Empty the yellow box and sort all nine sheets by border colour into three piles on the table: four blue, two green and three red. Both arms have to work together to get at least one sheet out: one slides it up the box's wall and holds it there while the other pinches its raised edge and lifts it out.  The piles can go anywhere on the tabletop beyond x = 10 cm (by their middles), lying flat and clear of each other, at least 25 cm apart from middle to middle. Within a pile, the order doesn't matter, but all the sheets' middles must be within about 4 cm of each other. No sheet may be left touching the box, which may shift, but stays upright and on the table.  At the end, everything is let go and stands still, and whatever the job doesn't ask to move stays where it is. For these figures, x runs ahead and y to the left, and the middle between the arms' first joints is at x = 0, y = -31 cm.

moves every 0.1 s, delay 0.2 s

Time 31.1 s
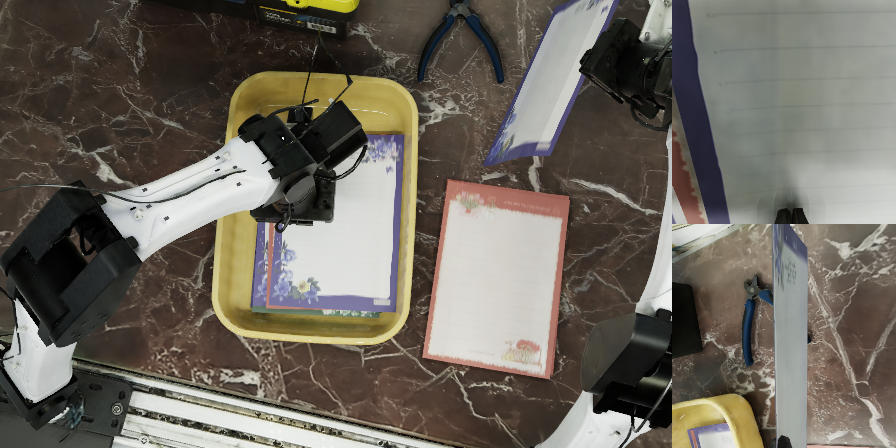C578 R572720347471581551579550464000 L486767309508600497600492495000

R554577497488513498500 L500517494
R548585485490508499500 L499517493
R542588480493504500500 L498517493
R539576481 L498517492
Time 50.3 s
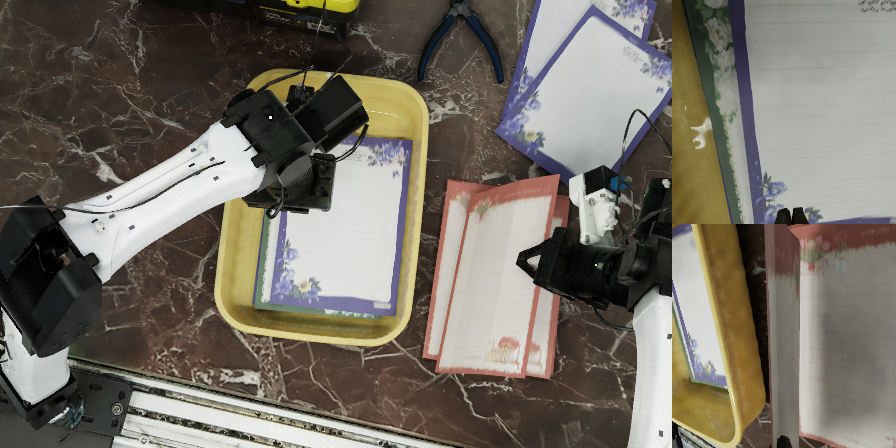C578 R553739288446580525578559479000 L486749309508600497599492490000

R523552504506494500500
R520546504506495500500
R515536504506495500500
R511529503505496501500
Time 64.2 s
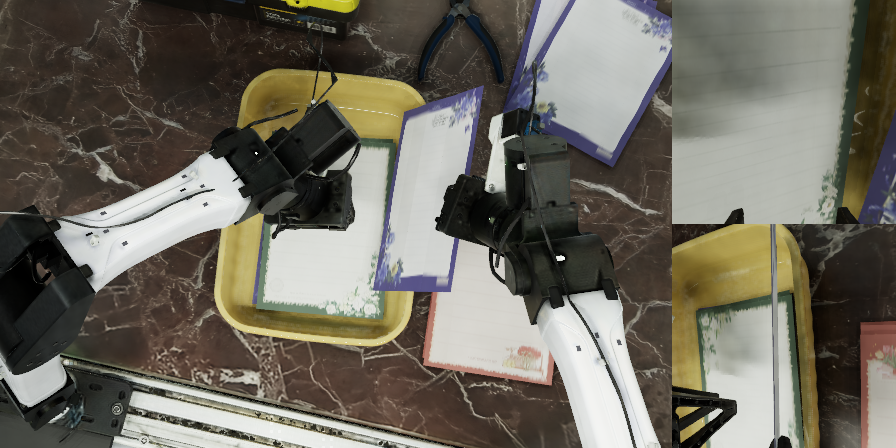C578 R533728307462579548586550487000 L496753306538593498592462492040

R499492483496492508500 L430483509509499502500
R492500486497493505500 L445486508509501500500
R493500490498495504500 L459486508508502499500
R495499493499496503500 L479488507507503499500
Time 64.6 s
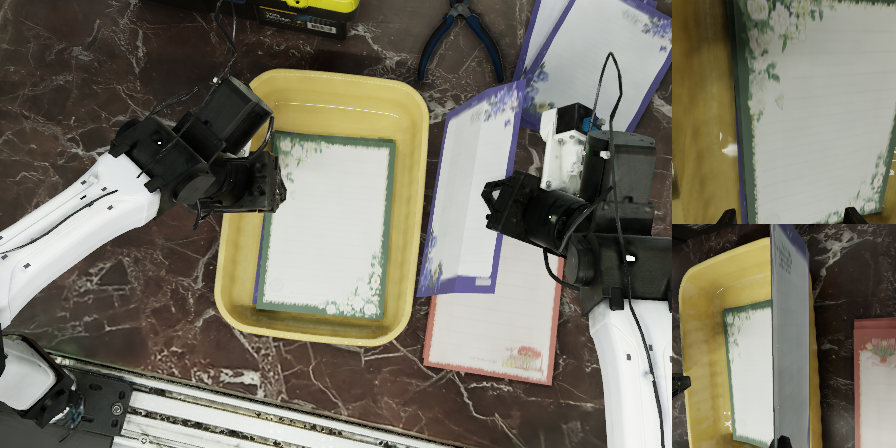C578 R539720305453576546580558487000 L473746310535593507594465495045

R497499495499497502500 L491491504505503499500
R498499496 L497493503504503499500
R499499498 L498493502503502499500
L499492503504502499500
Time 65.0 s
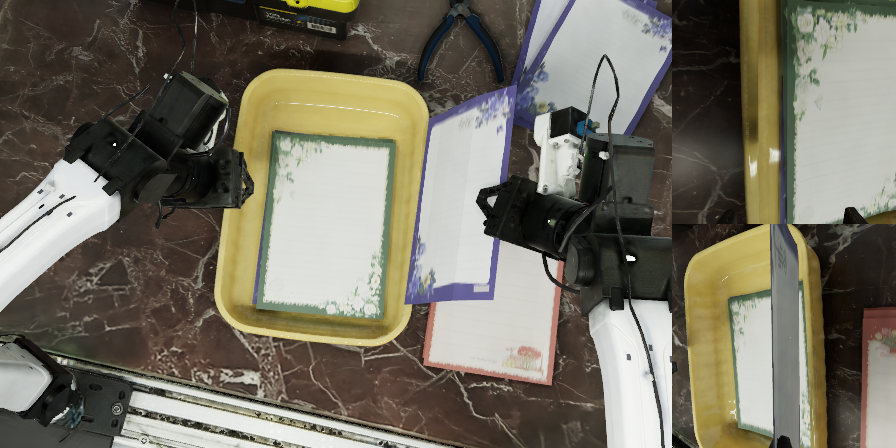C578 R538720303450575543580560489000 L466745312535593510594465494045

L499492504504501498500
L499492504503501498500
L499494503
L500497502
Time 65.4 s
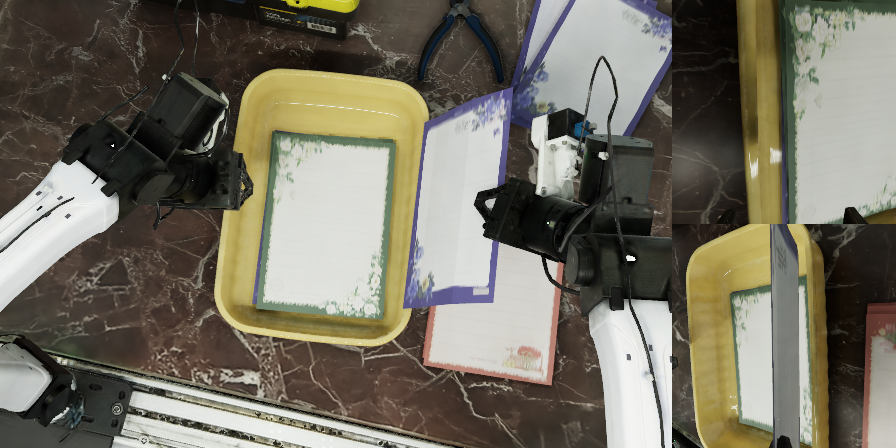C578 R537720302449575542579560489000 L466744312536593511593465492045

L501499501
L502499501
L502499501
L501499501
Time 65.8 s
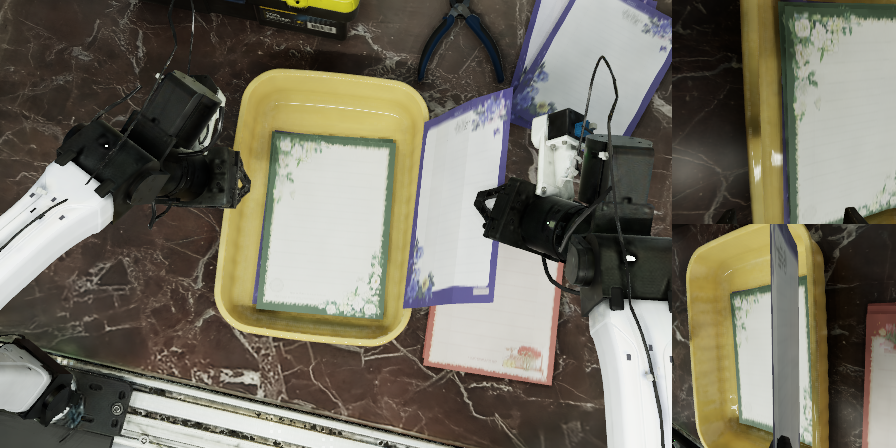C578 R537720302449575542579560489000 L465743312536592512593465491045

L501499501
hold
hold
L502499501
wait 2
R508501510500502500500
R515502520500504500500
R528505539500508500500
R536511552499510500500
R543514563499512500500
R546513567499513500500
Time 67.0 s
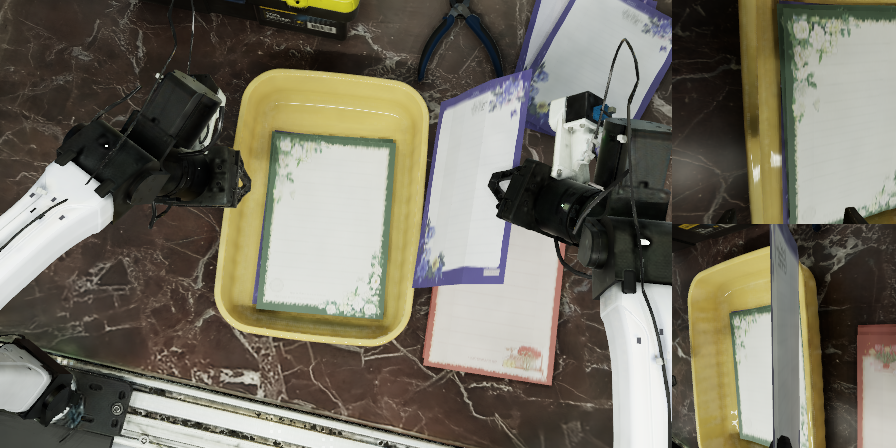C578 R543718309451574546579560486000 L465743312536592512593465491045

R548512569500514500500
R549512569499515500500
R550514568498515500500
R551516567498516500500
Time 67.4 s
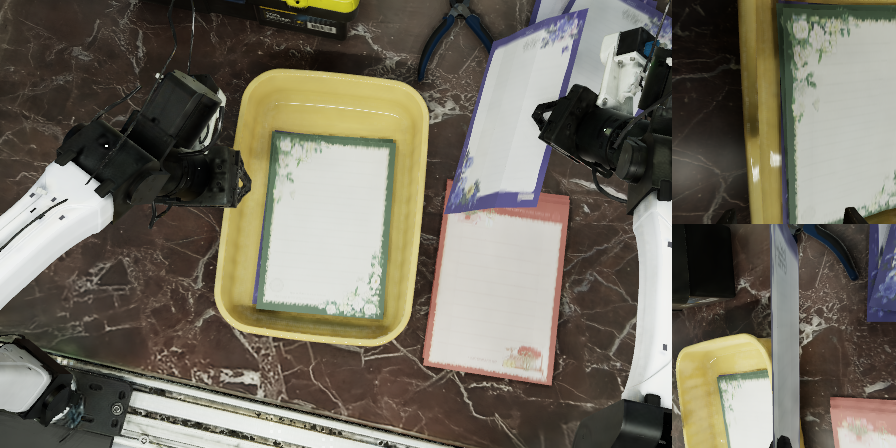C578 R557720331457574552576561477000 L465743312536592512593465491045

R551521563496516501500
R550524559494516501500
R547538543493514501500
R543551526492512502500
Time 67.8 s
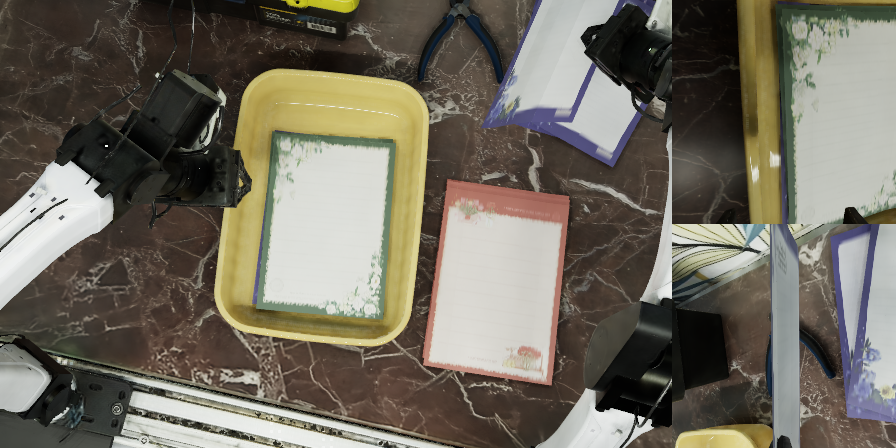C578 R572720355466572561573561469000 L466743312537592512593464491045

R536567501490508503500
R533569493493506502500
R530571489496503501500
R527564489
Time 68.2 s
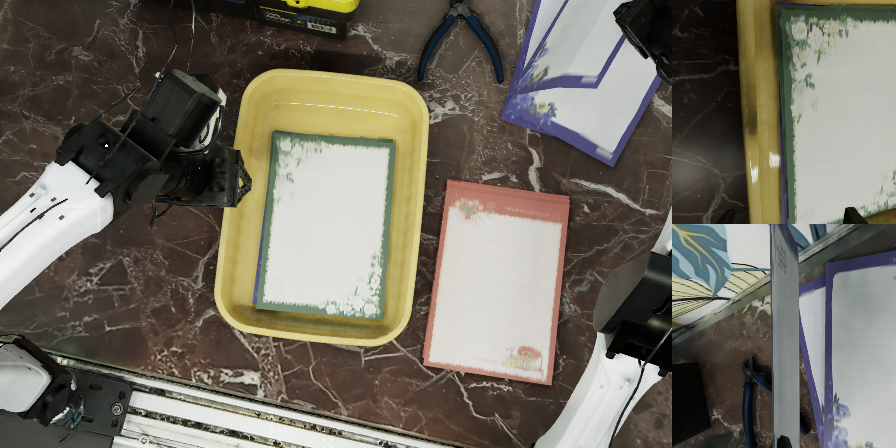C578 R585731363471574561568561459000 L466743312537592512593464491045

R525547493504499498500
R525540495506498497500
R524540493506498498500
R523544491504498498500
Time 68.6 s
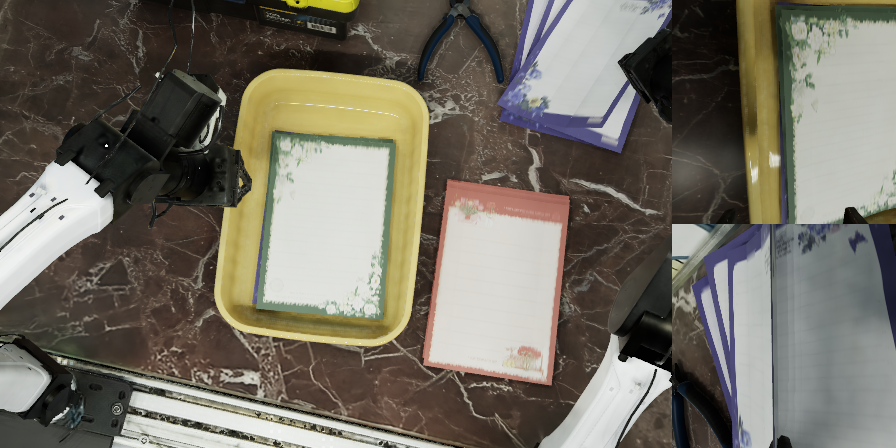C578 R593753357472577557565559453000 L466743312537592512593464491045

R520543491503498499500
R516541492
R508536494500497501522
R503531494499497502522
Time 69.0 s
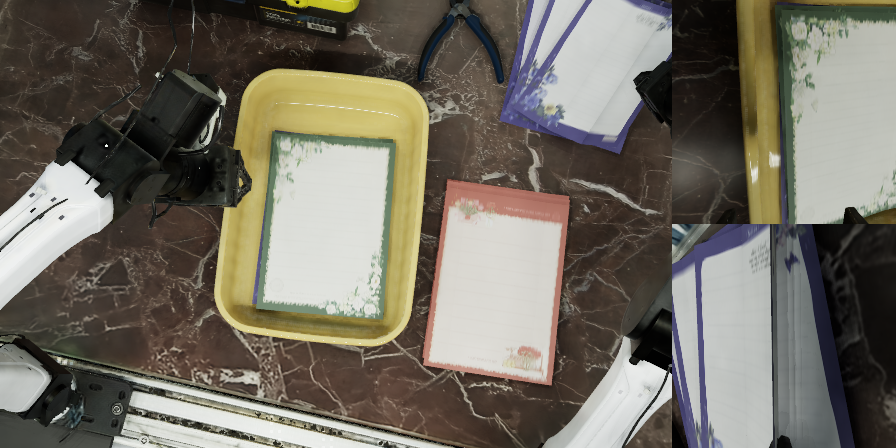C578 R601760355474575561567560455000 L466743312537592512593464491045

R505520490498498502519
R510510486498498502500
R509495482496499501500
R504480480495499499500
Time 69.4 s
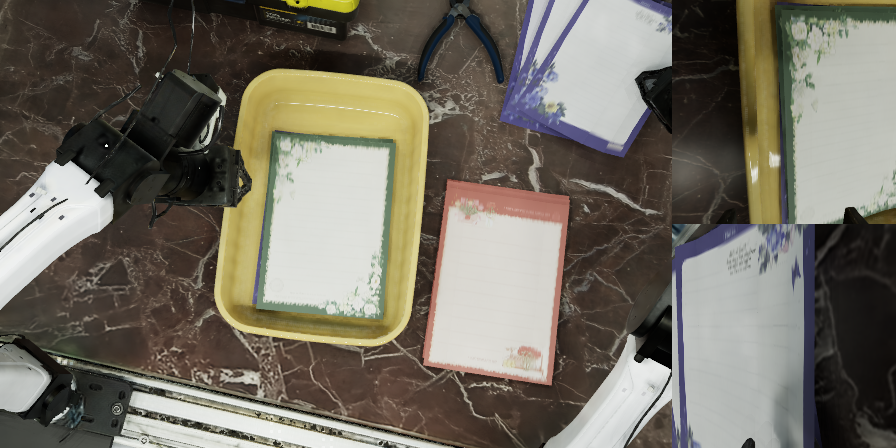C578 R603763354474574562568560457024 L466743312537592512593464491045

R485463478494497497500
R472447477495495493500
R453452469493491491500
R435472460489487492500
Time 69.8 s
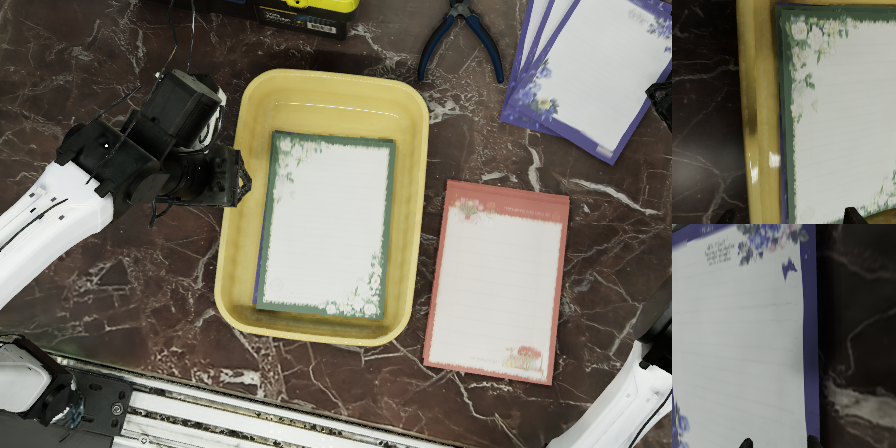C578 R605758349474577559568558455025 L466743312537592512593464491045

R426498452484484493475
R427514448481484494475
R431517446481485493491
R433512446483485492500
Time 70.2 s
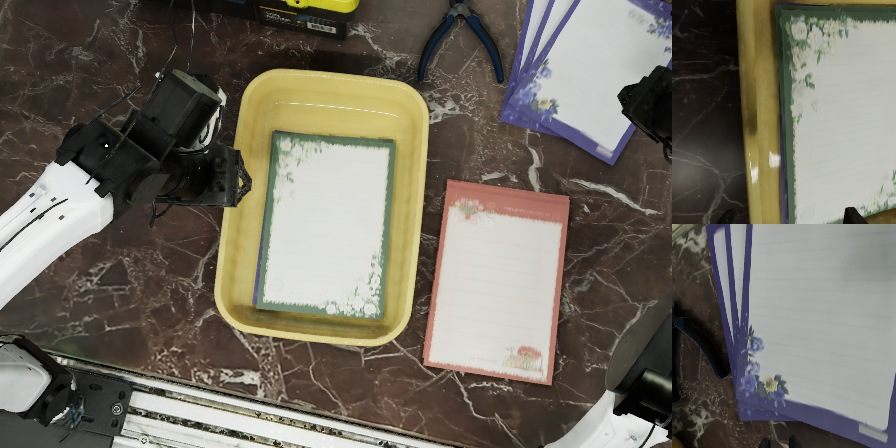C578 R585743340473581552578550463005 L466743312537592512593464491045

R434506447484485491500
R435504449485485491500
R436505448485485491500
R437508446483486491500
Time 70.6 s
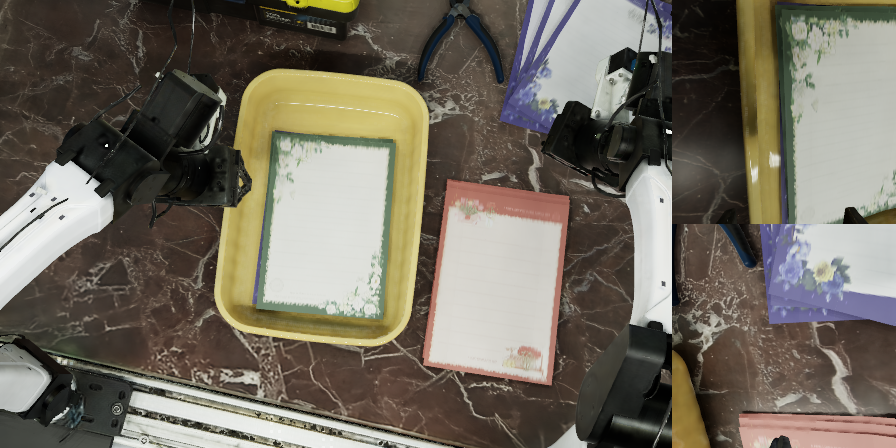C578 R562743326470589535587540472000 L466743312537592512593464491045

R438509446482487491500
R438509448482489490500
R436512458482493487500
R435512469483496485500
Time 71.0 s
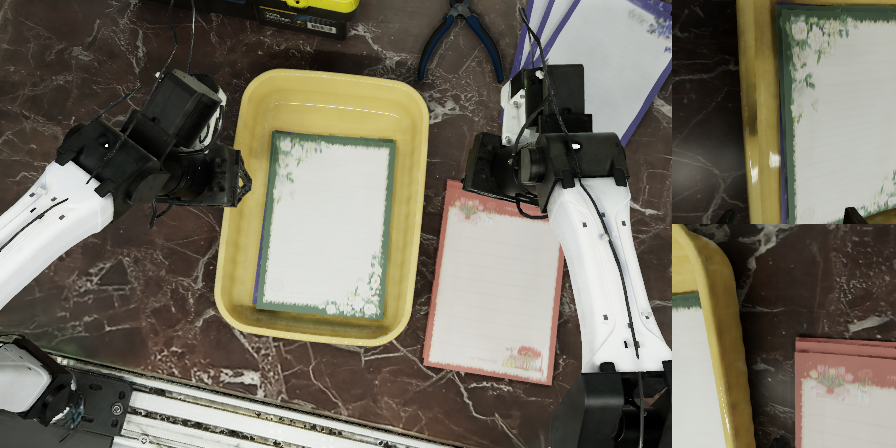C578 R538742314472594520594531487000 L466743312537592512593464491045

R443520485485500483500
R453534494486504483500
R479559493487507484500
R497573491490507487500
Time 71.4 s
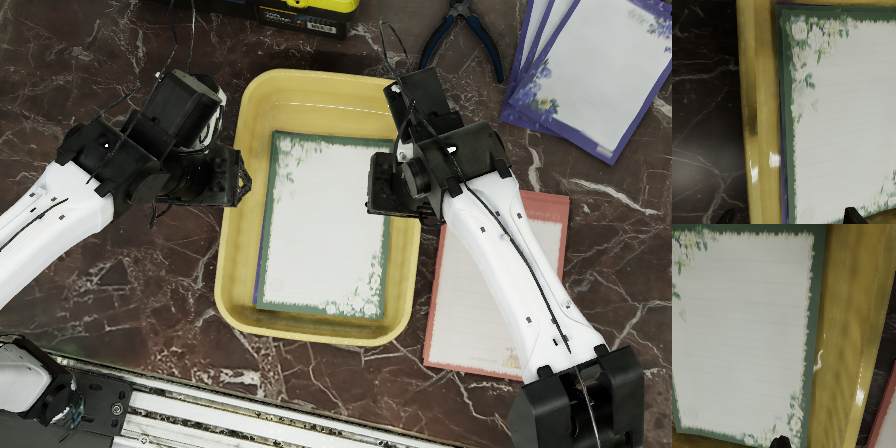C578 R512742308479597508598522496000 L466743312537592512593464491045

R508573491493506490500
R509570494496504493500
R507561498498503495500
R506555499499503496500
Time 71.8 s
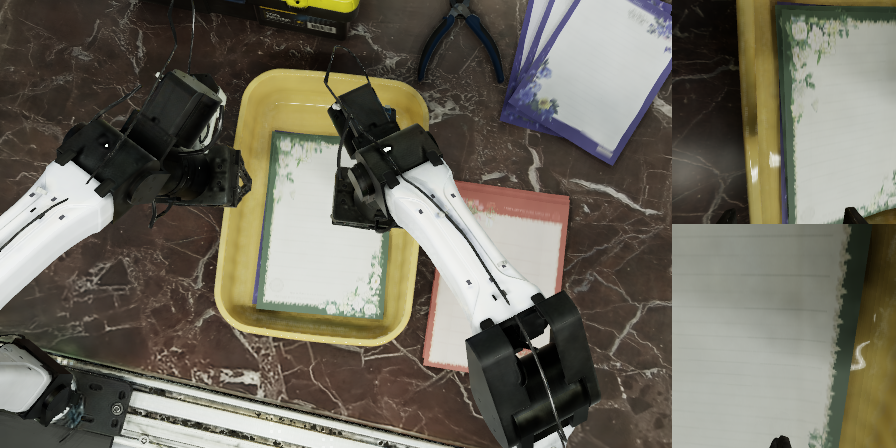C578 R508759305488599499599512492000 L466743312537592512593464491045

R506540499499502496500
R507528497499502496500
R508526494497502495500
R509526492496502495500
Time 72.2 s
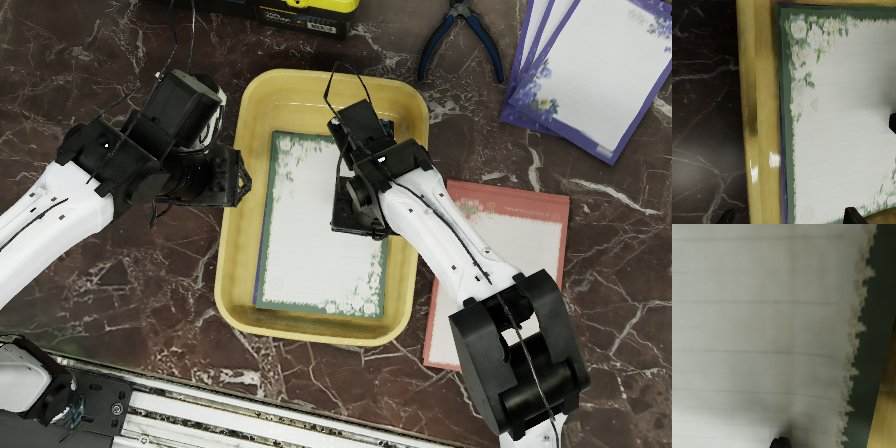C578 R507768306488599501599512491000 L466743312537592512593464491045

R502526491496502497500
R495526491496502500500
R487525490496501503500 L501506501
R480526489496501505500 L503513502
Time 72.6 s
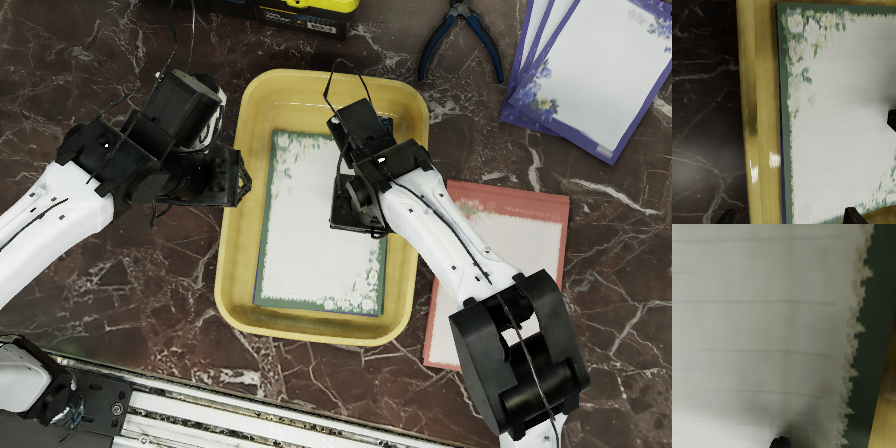C578 R507768307487599503599514491000 L466743312537592512593464491045

R473526487495500507500 L504518503
R470526486494500509500 L504522502
R468526485493500510500 L501518500
R468527486493501510500 L499512499
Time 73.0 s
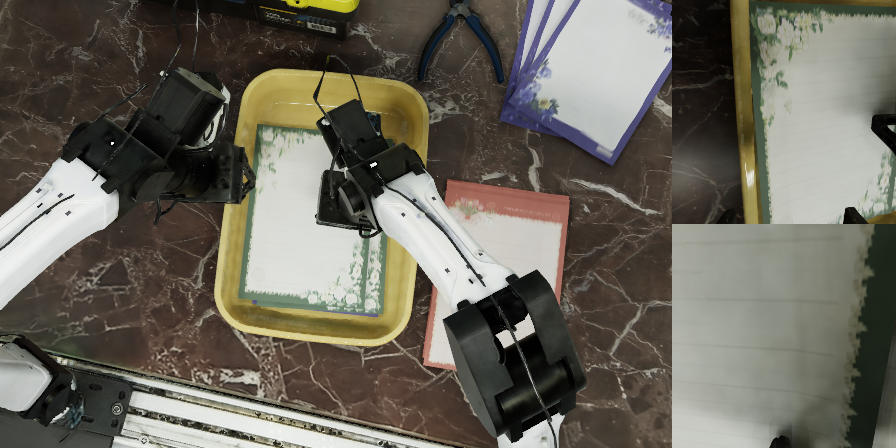C578 R500768309478597507597522491000 L467745314537592513593464490045

R467527486493501510500 L499507498
R466527486493500510500 L498506497
R470527486493500509500 L497507496
R475527486493500507500 L497507495
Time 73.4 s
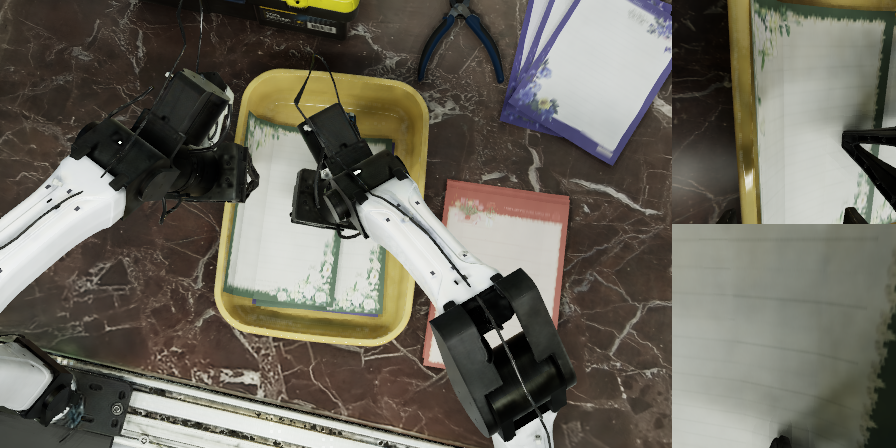C578 R489768309465593508593536492000 L467747315537592513593464491045

R486527486493501503500 L497506496
R495528486492501500500 L498503497
R501528486492501497500
R504528485492500496500
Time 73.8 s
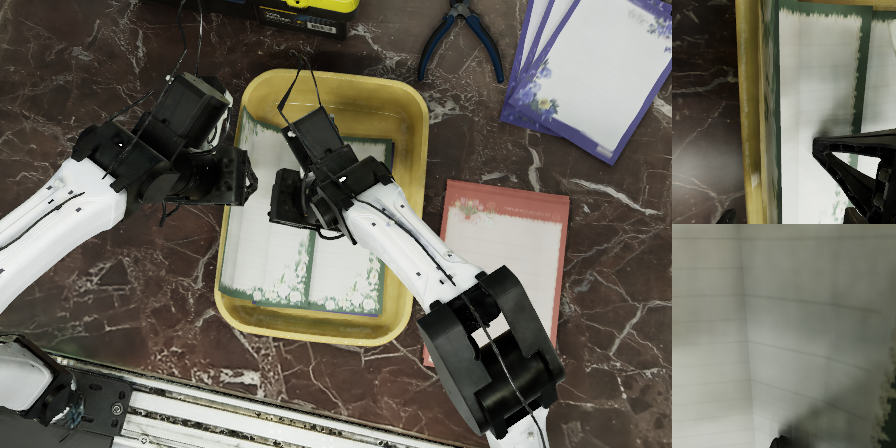C578 R480768310455589508589545492000 L467749314537592512593464491045

R505528485493500496500
R505528485493500496500
R506527486493500495500
R507527485493500494500
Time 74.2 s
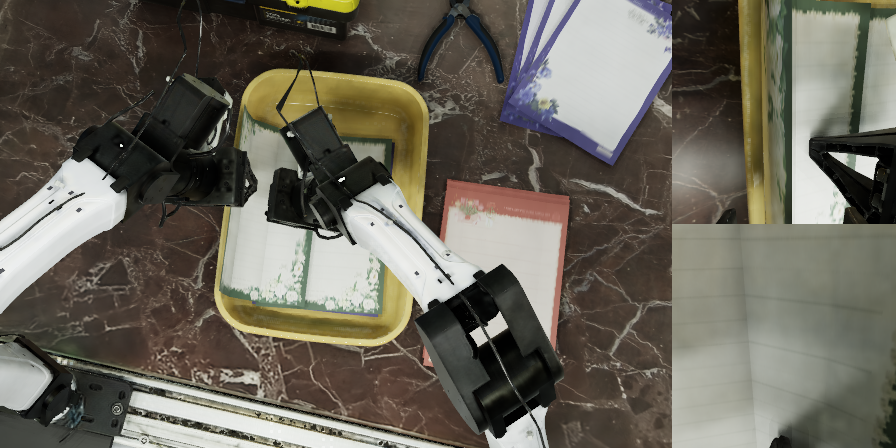C578 R479768310453588508588547492000 L467749314536592512593464491045

R508527485493500494500
R509526485493500493500
R509526485493500493500
R509526485493500493500 L500501500500500500460
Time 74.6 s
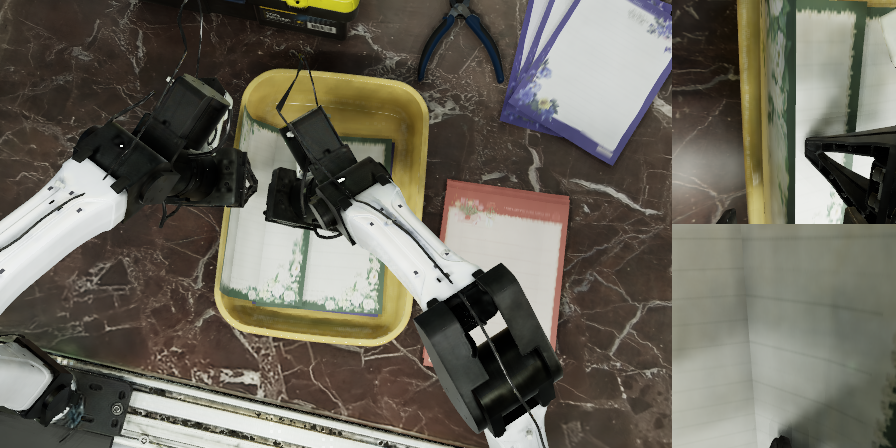C578 R479768310452587508587549492000 L467749314536592512593464491045

R509526485493500493500 L500502500500500500460
R509526485493500493500 L500503500500500500475
R509526485493500493500 L501504500
R509521485493500493500 L500505500
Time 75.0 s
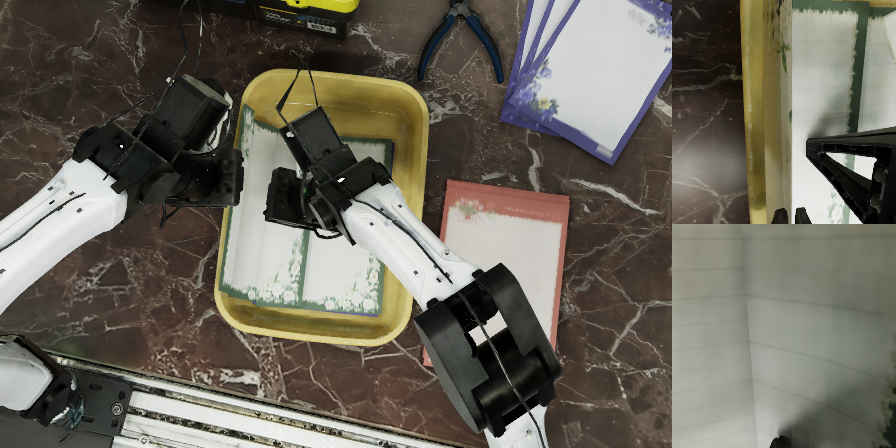C578 R478768310452587508587549492000 L467749314536592512593465491001

R509516485493500493500 L500506500
R509503486493500493500 L496498500500500500500
R509490486494500493500 L493489501500500499500
R521477487493500487500 L485469502499500495500
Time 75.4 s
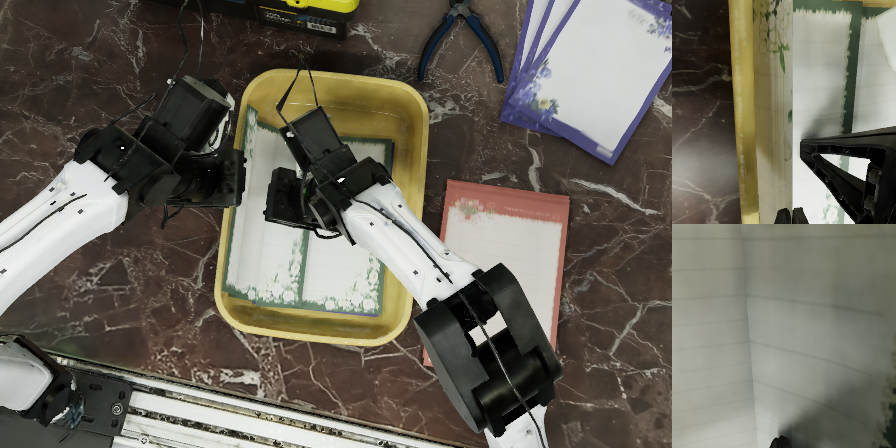C578 R479768310452587508587549492000 L468750314538592512592463491000

R532464492495501483500 L479450502499501491500
R547455498497501476500 L469432505499501486500
R560452500498500471500 L464424503499503482500
R562457499498499472500 L464435497497505482500
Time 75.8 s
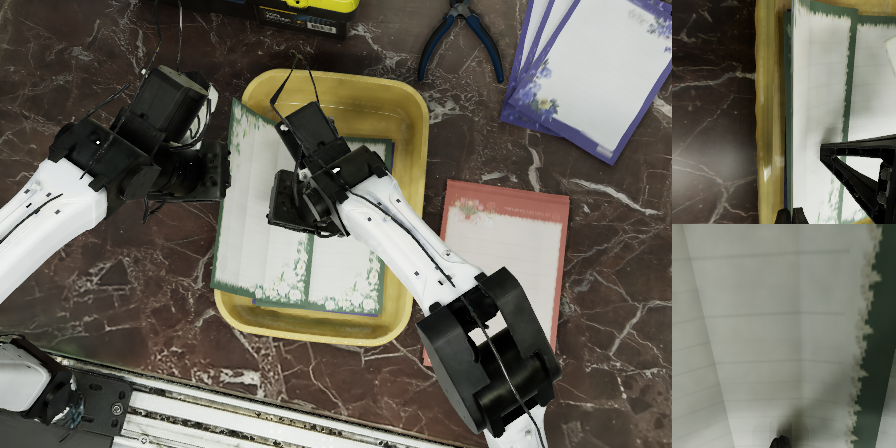C578 R483764307462593500592537488000 L463742315542590513591459494000

R560464497498499474500 L467449491495507483500
R545477492498499481500 L483471486494508488500
R530485491498498487500 L496484486495508492500
R518489494499499493500 L503491488497507495500
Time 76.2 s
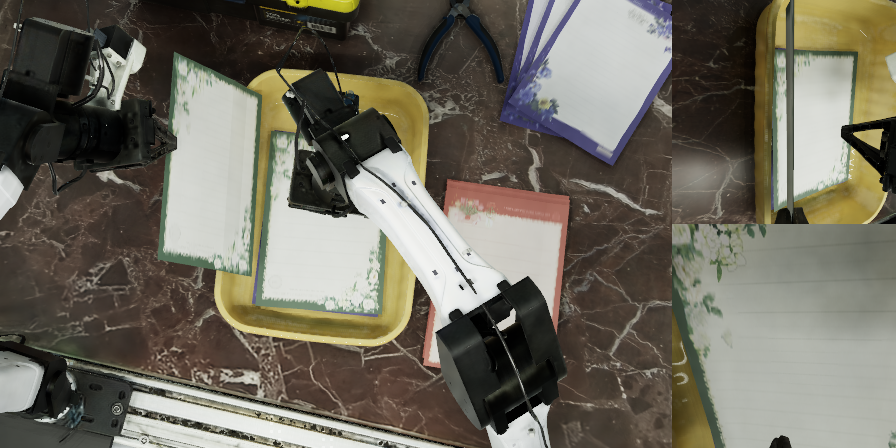C578 R495754309483599500598517488000 L450723319555582516583445496000

R512488498501499496500 L505492492499505496500
R509487501502499497500 L504492496500504497500
R508487502503499498500 L503492498501503497500
R506488503503499499500 L503493499501503498500
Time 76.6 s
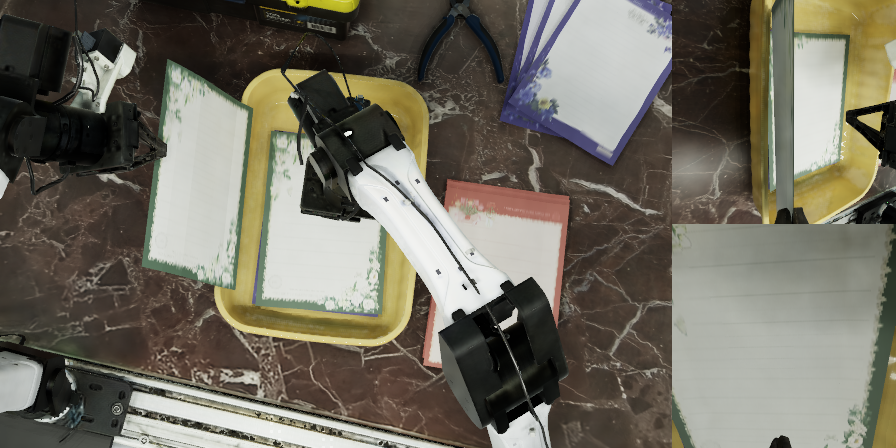C578 R499753307490599496599509488000 L449721316558580511581442496000

R504490502 L502496500
R502491502
R501493502
R500497501
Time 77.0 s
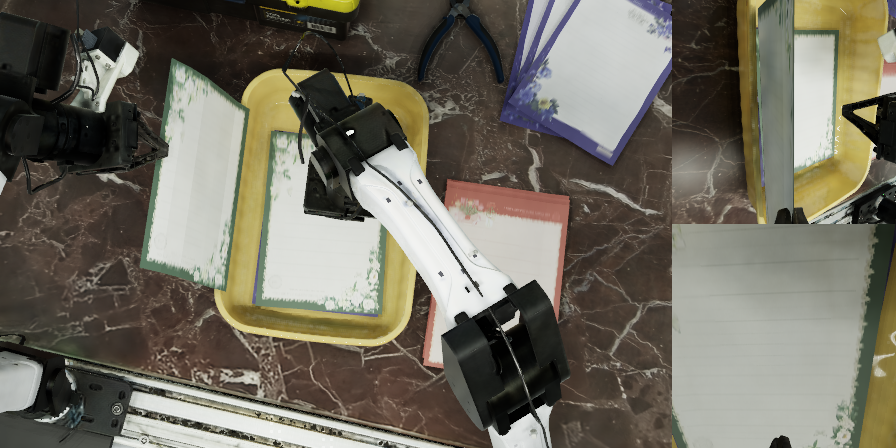C578 R501752307492600497599507489000 L450719316560579510580440493000

hold
hold
hold
R503510500 L489508498500497500500
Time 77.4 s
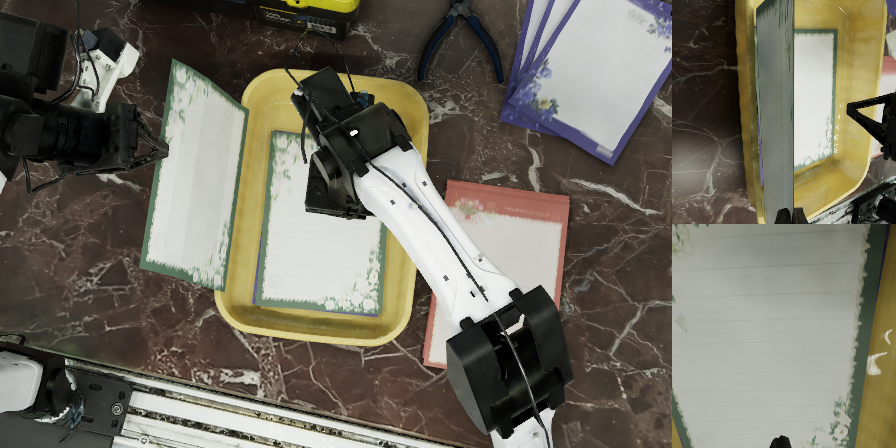C578 R501750307492600499599508490000 L450719316561579510580440493000

R506517500 L478515494500495500500
R512534499 L461531488499493500500
R516546499 L449541484501492500500
R512551500 L448553487502495500500
R505549503 L452562491504498500500
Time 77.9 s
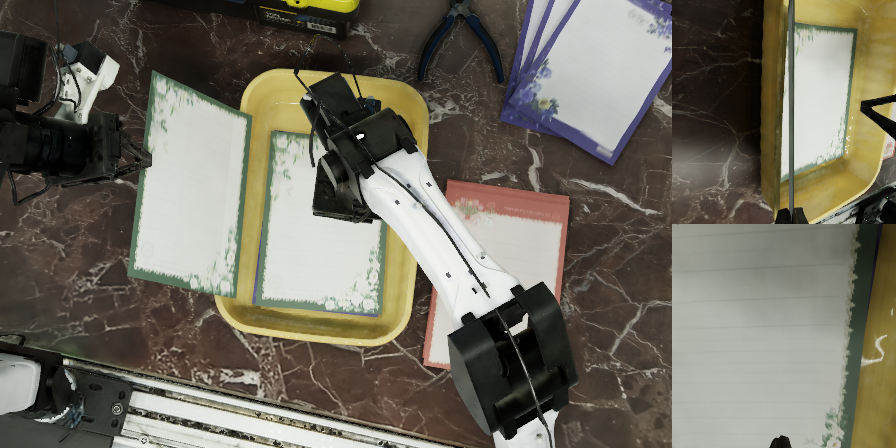C578 R504756306493600498599507489000 L442726313560580511580440500000

R497543506503499502500 L459567497505502499500
R495541505502499502500 L463570501506504499500
R496534503 L469565504507505500500
R498529499 L473559505508505500500
